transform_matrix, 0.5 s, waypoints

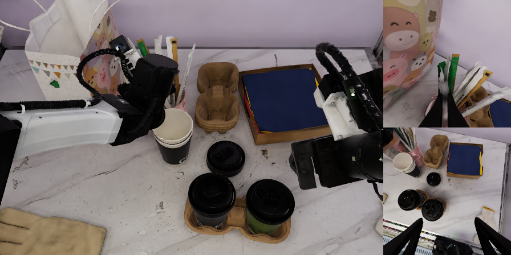R 205 -228 249, 55 15 -82, 26 -96 0, 93. L 466 83 172, 92 16 -36, 29 -89 36, 5. Camera -104 -30 722, 61 2 -79, 2 -100 -1
right matrix: 0.793 0.265 0.548 0.205 0.218 -0.964 0.150 -0.228 0.568 0.001 -0.823 0.249; gripper: 0.093
left matrix: 0.265 0.293 0.919 0.466 0.435 -0.887 0.158 0.083 0.861 0.357 -0.363 0.172; gripper: 0.005

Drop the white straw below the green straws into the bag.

right matrix: 0.793 0.265 0.549 0.206 0.218 -0.964 0.150 -0.228 0.569 0.001 -0.822 0.249
left matrix: 0.005 -0.098 0.995 0.414 0.014 -0.995 -0.098 0.037 1.000 0.014 -0.003 0.299; gripper: 0.001
